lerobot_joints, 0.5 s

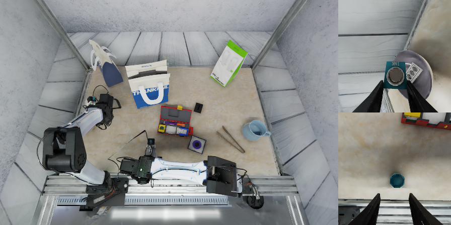R joints 83 117 89 -59 16 82, 103 86 61, 29 2 -96, -2 -100 -3, 56. L joints -1 101 58 -41 -59 -14, 306 449 96, 5 86 -51, 32 -50 -80, 44. Camera 0 0 850, 43 0 -90, 0 -100 0
{"right_j1.pos": 83.0, "right_j2.pos": 116.8, "right_j3.pos": 89.5, "right_j4.pos": -59.1, "right_j5.pos": 16.3, "right_j6.pos": 82.5, "right_grip.pos": 62, "left_j1.pos": -0.6, "left_j2.pos": 101.3, "left_j3.pos": 58.0, "left_j4.pos": -41.4, "left_j5.pos": -58.9, "left_j6.pos": -13.6, "left_grip.pos": 48}

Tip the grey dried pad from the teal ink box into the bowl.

{"right_j1.pos": 82.9, "right_j2.pos": 117.6, "right_j3.pos": 89.7, "right_j4.pos": -59.9, "right_j5.pos": 17.5, "right_j6.pos": 82.7, "right_grip.pos": 62, "left_j1.pos": 1.0, "left_j2.pos": 103.3, "left_j3.pos": 57.5, "left_j4.pos": -40.4, "left_j5.pos": -61.9, "left_j6.pos": 28.2, "left_grip.pos": 0}
